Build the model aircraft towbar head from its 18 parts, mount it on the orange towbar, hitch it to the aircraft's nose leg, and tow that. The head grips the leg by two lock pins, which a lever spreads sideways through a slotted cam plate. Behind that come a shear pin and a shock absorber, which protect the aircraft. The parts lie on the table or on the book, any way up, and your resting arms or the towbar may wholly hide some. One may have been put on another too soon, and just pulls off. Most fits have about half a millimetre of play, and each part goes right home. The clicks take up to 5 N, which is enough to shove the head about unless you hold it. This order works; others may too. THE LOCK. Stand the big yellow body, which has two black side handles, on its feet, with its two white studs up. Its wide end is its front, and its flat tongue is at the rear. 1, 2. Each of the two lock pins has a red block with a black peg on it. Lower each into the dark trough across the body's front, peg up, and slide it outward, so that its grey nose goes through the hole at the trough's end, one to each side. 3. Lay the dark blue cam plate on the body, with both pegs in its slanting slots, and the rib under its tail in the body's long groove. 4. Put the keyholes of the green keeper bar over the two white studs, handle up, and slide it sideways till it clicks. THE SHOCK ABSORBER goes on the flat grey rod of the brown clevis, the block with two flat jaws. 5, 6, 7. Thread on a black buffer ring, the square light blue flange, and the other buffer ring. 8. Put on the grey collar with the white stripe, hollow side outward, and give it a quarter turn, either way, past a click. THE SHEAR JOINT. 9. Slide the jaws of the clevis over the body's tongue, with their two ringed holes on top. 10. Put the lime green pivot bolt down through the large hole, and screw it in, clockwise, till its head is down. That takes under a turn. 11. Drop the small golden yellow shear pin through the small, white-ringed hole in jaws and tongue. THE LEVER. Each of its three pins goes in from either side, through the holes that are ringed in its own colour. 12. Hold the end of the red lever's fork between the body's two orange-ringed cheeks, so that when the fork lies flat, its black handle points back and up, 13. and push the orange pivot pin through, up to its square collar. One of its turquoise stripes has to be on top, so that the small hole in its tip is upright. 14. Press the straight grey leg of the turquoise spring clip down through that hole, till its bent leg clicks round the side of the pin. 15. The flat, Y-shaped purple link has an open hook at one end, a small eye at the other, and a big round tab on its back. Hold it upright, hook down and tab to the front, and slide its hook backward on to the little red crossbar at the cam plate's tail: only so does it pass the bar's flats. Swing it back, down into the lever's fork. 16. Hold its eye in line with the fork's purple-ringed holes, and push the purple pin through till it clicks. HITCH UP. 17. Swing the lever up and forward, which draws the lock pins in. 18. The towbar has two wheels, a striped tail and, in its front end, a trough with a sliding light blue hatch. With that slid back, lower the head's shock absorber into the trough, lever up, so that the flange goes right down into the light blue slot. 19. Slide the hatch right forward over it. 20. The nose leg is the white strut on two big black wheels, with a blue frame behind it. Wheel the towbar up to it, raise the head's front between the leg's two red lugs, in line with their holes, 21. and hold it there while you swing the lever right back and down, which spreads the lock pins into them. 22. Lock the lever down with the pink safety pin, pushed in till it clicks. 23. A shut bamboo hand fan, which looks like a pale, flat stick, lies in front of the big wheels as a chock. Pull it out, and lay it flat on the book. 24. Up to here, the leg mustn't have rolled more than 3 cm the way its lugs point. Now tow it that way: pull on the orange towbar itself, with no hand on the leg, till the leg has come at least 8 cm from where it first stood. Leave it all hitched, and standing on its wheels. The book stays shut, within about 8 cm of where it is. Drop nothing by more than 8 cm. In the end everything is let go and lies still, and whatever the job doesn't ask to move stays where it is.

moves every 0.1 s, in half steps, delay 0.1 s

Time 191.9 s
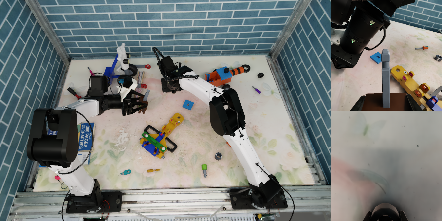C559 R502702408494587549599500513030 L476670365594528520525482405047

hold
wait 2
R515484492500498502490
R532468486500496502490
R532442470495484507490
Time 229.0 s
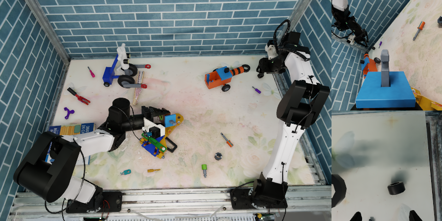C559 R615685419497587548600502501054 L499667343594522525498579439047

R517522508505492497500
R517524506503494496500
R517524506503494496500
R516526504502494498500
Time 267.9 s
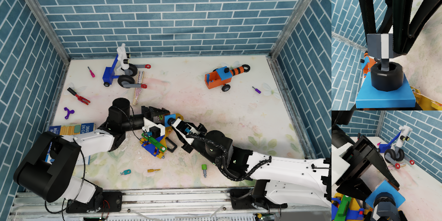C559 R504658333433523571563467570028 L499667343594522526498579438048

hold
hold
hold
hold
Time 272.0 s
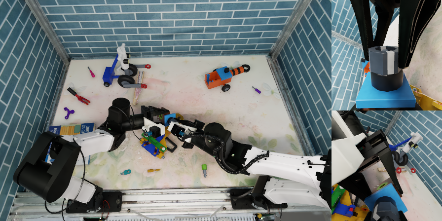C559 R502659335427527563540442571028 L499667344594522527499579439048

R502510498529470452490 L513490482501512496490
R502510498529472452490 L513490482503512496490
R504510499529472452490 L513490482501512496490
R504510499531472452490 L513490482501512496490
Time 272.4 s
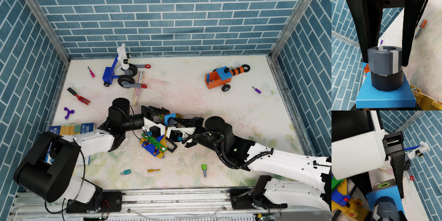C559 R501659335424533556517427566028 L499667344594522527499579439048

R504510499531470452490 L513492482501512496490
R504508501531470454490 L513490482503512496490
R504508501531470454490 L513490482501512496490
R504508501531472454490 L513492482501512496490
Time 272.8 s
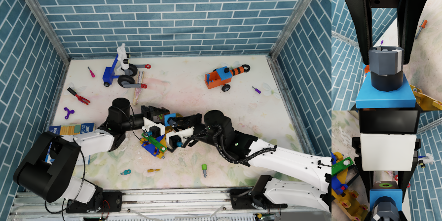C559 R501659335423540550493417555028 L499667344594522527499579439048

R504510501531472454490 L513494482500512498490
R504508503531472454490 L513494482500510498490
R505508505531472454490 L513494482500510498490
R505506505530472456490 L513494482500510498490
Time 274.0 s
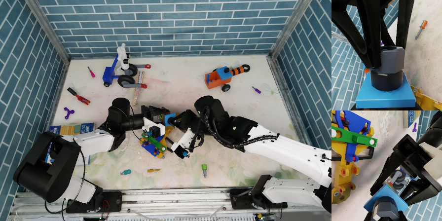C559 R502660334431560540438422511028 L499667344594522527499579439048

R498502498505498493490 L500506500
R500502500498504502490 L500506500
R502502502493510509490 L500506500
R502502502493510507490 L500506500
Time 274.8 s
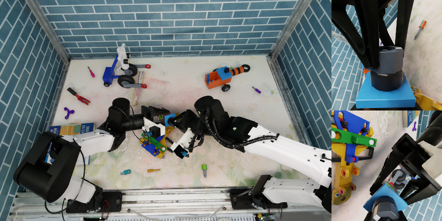C559 R502660334431560540440421514028 L499667343594522526499579439048

R500502498502502502514
R500502498502502502511
R500500500502502500508
L492506515500492502490
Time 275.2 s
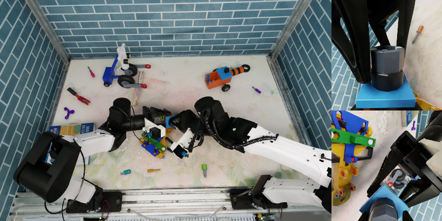C559 R502661335430559541441420514039 L501666341596521521496579439048

R504500499 L487510520499486504490
L489510519499488504490
L490510517499488504490
R503500496 L492510513497490504490
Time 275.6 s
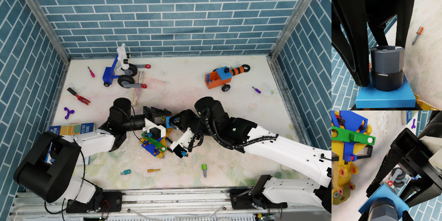C559 R502661335431559542441420515039 L501666342595521523497579439048

R520484487 L499510522491490505490
R538468477498496498500 L508512529483490504490
R553486497494506497500 L518514541473488504490
R558516520493512495500 L524516546467488505490
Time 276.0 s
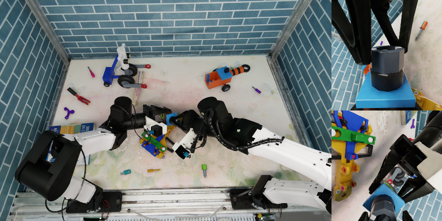C559 R507656334431557544443419515039 L502667348593524528500576435048

R557548538489518492500 L524520542463488507490
R557570540485520492500 L525524538460486509490
R555574540485520494500 L528530532458486508490
R550568543488522498500 L528532530458486510490
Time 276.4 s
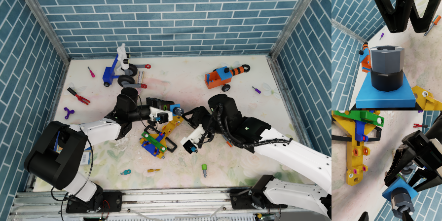C559 R516663340439563549442423526039 L505668355591530530503567426048

R550562543490524501500 L526534530458486510490
R551560541492524503500 L524532530458484510490
R555556542492524503500 L524532528460484511490
R559558541492526503500 L525534526460484511490
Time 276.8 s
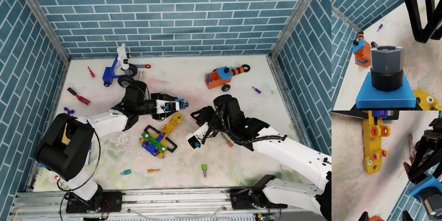C559 R527674347449566554446426540039 L509671362586539532507553416048

R559556537492526503500 L525536524460484511490
R558556530492524503500 L525536522460484511490
R557552526494524503500 L527540524456480512490
R555550522494522503500 L531544527453476516490
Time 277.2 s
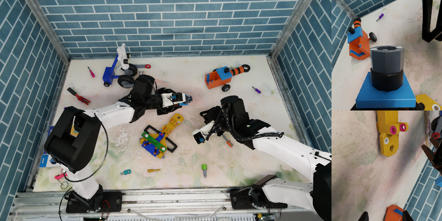C559 R536682352457569558452428550039 L513674368581548532513539409048

R536534515495514503500 L531548527451474517490
R517520510498508502500 L529552524449472519490
R503508506 L524556517449470521490
R500508502 L522558513449468521490
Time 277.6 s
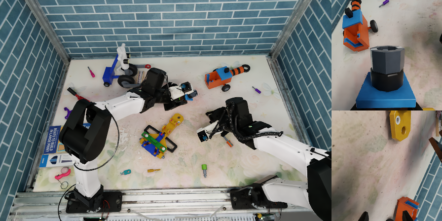C559 R540684353459569560456428553039 L519678375573561532524522405048

R502510500 L517558506453468522490
R502510500 L516556502455468522490
R502510498 L510556497458470522490
R502510498 L509552495460470523490
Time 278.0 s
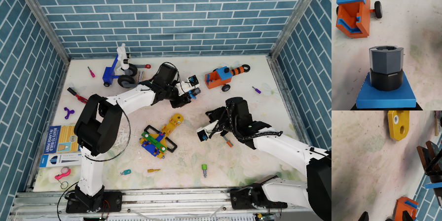C559 R540685354459569560456428553039 L522684378562572530537508407048

R502506498 L505552491462470525490
L504552488462470525490
L502552486464470525490
L499552482466470526490
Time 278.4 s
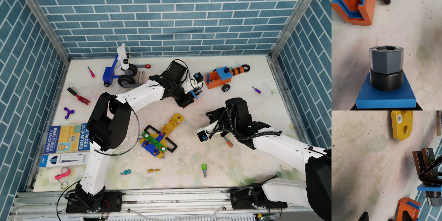C559 R540686354460569560456428554039 L525688380553580528548500412048

L495552479468470528490
L491550475470470530490
L490548472472470530490
L486548470473470531490
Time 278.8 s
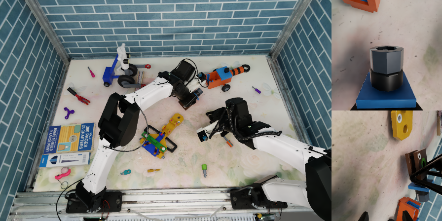C559 R540686354460569560456428554039 L526692380540588526560496420048

L484542471478478525490
L480540471481478524490
L480538471481480524490
L483530475483482520490
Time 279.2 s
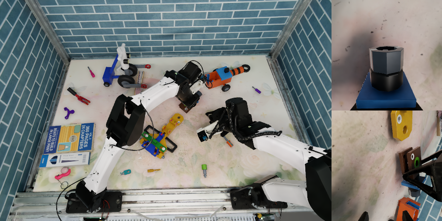C559 R540686353459569559456428554039 L525696379529593523569496428048

L486530474485484520490
L484530469485484522490
L484530471487486522490
L484530471487486520490
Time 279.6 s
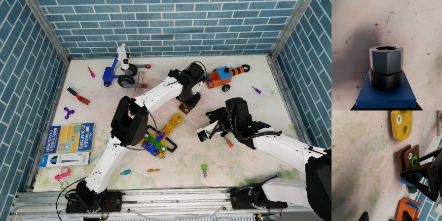C559 R540686353459569559456428554039 L525697378523595522574498433048

L482528471487490518490
L483524475490494515490
L487520480492496511490
L489518480492498511490
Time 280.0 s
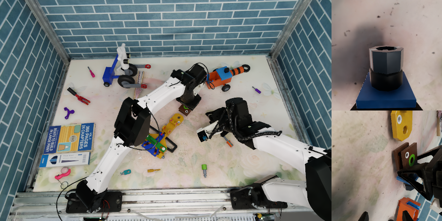C559 R540686353459569559456428554039 L524698377518596521577499436048

L491518481493500509490
L491518481493500509490
L494516483495500507490
L496514487495500505490
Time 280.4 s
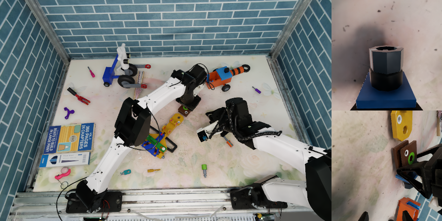C559 R540686353459569559456428554039 L523699375515597519577500436048

L495510493
L496506497
hold
hold
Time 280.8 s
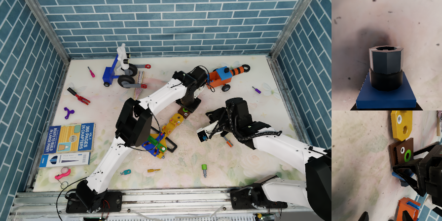C559 R540686353459569559456428554039 L523701374514597518577500436048

hold
L494496503498500502490
L492494503496498501490
L494494503
L496496499
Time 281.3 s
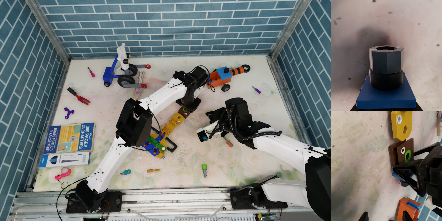C559 R540686353459569559456428554039 L523700374514598517577500436048

L496496499
L498498502
L500496502
L499496504
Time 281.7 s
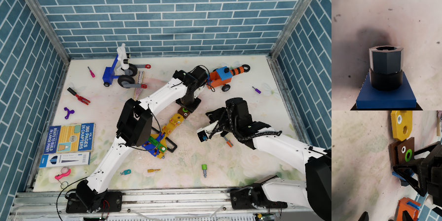C559 R540686353459569559456428554039 L523700374513598516577501436048

L499498504
hold
hold
hold
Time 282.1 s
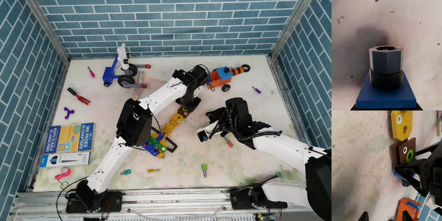C559 R540686353459569559456428554039 L522700375513598517577500436048

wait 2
L500500498
hold
L501502494
L503502490498502502490
L501502490
L499502490
L501500490
L501500490
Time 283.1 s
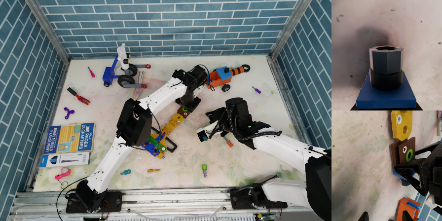C559 R540686353459569559456428554039 L522700374513598516577500436048

L499500490
L498500488
L498500488
L498496488
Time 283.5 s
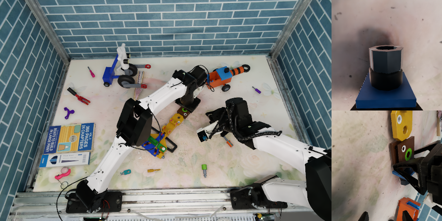C559 R540686353459569559456428554038 L522701374513598516577500436048

L496496483
L493496481
L494496483
L496496483
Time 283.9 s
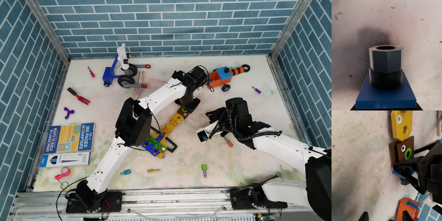C559 R540686353459569559456428554038 L522701374514598517577500436048

L494496483
L494496483
L494496483
L496496485
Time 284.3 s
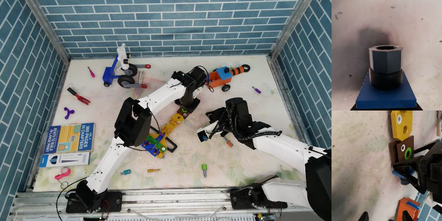C559 R540686353459569559456428554038 L522701374514597517577500436048

L494496487
L491496489
L491496489
L493496491
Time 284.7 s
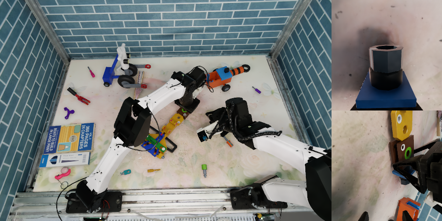C559 R540686353459569559456428554038 L522701374514598517577500436048

L493496493
L495496493
L497496495
L498496498
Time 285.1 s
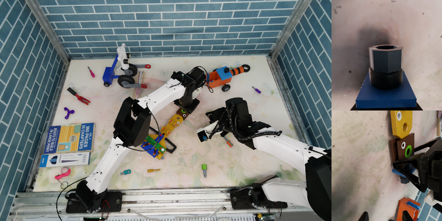C559 R540686353459569559456428554038 L521701372513598516577500436048

hold
hold
L502496502
L504498503
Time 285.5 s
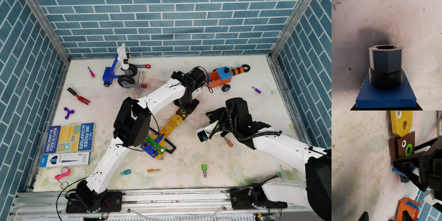C559 R540686353459569559456428554038 L520700372512598515577500436048

L504498503
L505498505
L507500507
L512498512507500495490
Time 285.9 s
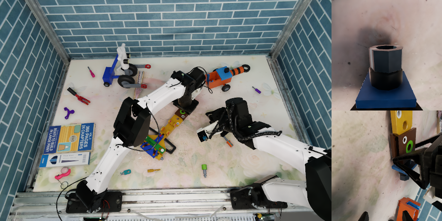C559 R540686353459569559456428554038 L519700371510599513577500436048

L512498512507500495490
L512498512507500495490
L510498512505500497490
L507500509
L505500507
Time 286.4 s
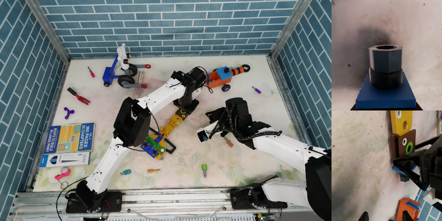C559 R540686353459569559456428554038 L520700371512598514577500436048

L505500507
L503500505
L504500503
L491504489
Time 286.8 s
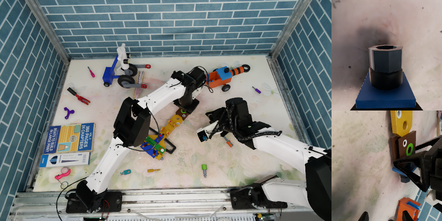C559 R540686353459569559456428554038 L520700372512598515577500436048

L481506475495500503490
L479506475495500503490
L474500470495500505490
L467500463493500507490
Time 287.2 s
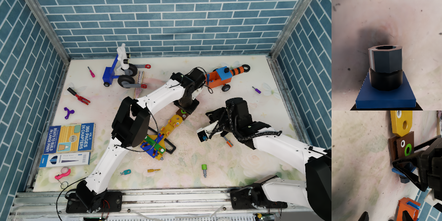C559 R540686353459569559456428554038 L521701372514597517577500436048

L462498456493500507490
L464498457493500507490
L465498461493500507490
L469500463493500507490
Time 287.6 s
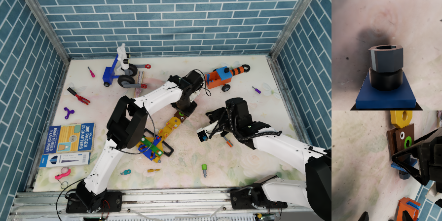C559 R540686353459569559456428554038 L518701369514597517577500436048

L469500465493500507490
L467498463493500507490
L469498463493500507490
L470498468491500507490
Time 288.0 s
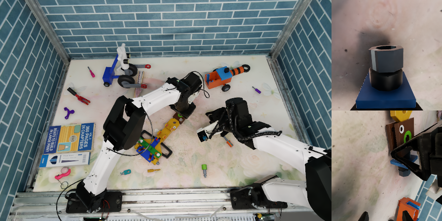C559 R540686353459569559456428554038 L516701367515597518577500436048

L476498472493500507490
L477498477493500507490
L477500477493500507490
L477500477491500507490
L477498477491500507490
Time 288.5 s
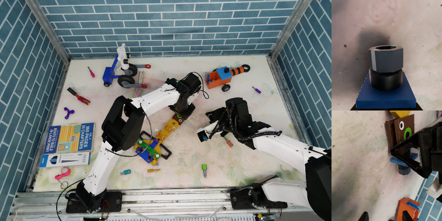C559 R540686353459569559456428554038 L516700366515597518577500436048

L479500477493500507490
L480500481493500507490
L486502486495500505490
L493504493
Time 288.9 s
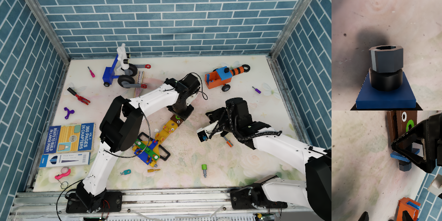C559 R540686353459569559456428554038 L512700362511599513577500436048

L505500507
L511500510
L511500510
L511500510
L511500510
L509500509
L507500507
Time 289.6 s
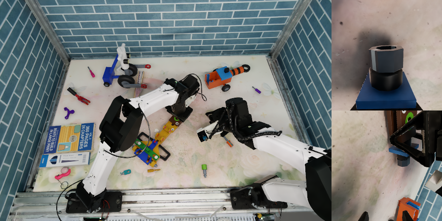C559 R540686353459569559456428554038 L513700362511598514577500436048

L505500505
L503500505
hold
hold
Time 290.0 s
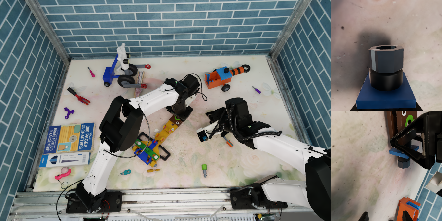C559 R540686353459569559456428554038 L513700363511598514577500436048

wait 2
L502502502
L503502505500498502490
L505502505
L504504503
L498510498
L494512497
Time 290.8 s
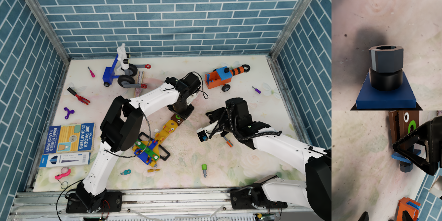C559 R540686353459569559456428554038 L515699364513598515577500436048

L494512497
L494512497
L494510497
L494508497
L497504495
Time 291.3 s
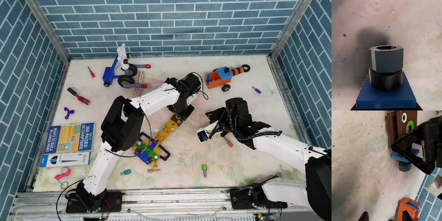C559 R540686353459569559456428554038 L514700364512598515577500436048

L496502497
hold
hold
hold
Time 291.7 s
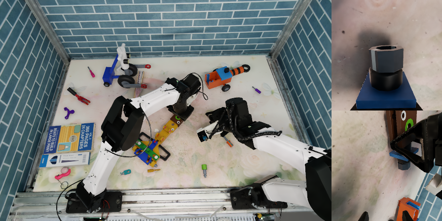C559 R540686353459569559456428554038 L514700364511598514577501436048

L500502498
L500502498498502500490
L499502496
L499502496
L499502496
L499502496
L499502496
L499502496
L499502496
L499502496
L499502496
L499502496
L498502498
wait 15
R519490491495502503524
R539480481493506505524
R523478469484514514513
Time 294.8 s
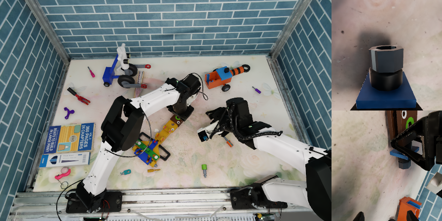C559 R544683353461569561459428556061 L514700364511598514577501436048

R494484457473516522500
R465502451462522527500
R450504453457526530500
R441496459459532531500
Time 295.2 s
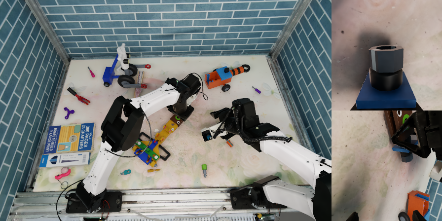C559 R541684347458574553469433568061 L514700364511598514577501436048

R442492468461538531500
R444494468462542529500
R446500468460546525500
R450500467460546523500
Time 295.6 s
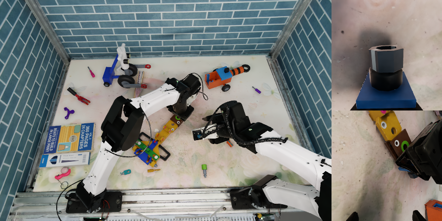C559 R531683339455577545491446584061 L514700364511598514577501436048

R452500469463546521500
R454498467465548519500
R452498465465550519500
R453496463465550517500
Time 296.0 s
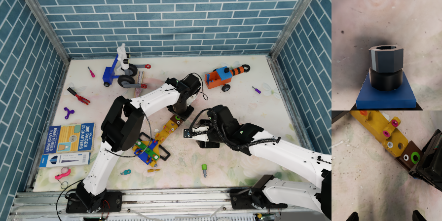C559 R524684333456581539508460591061 L514700364511598514577501436048

R455496463468552516500
R455496459468552516500
R456496455469554516500
R452496453469556516500
